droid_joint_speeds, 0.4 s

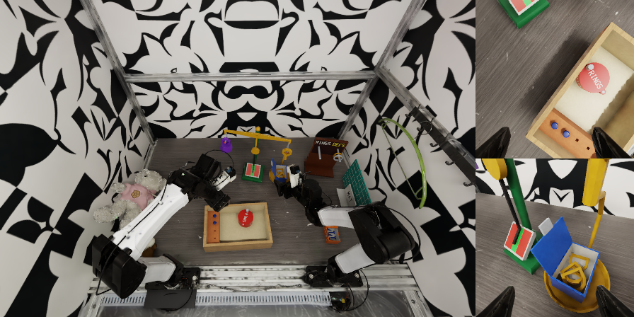R joints 20 89 26 44 -5 0, 379 -155 122, 86 39 -34, 40 -91 -3, 77. L joints -30 76 70 -58 7 18, 251 127 202, 28 -34 -90, -77 -64 0, 78. Camera -123 63 903, 62 -1 -78, -1 -100 0

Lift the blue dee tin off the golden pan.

[0.52, 0.22, 0.15, -0.22, 1.08, 0.46, 0.12, 0.00, 0.00, 0.00, 0.00, 0.00, 0.00, 0.12]
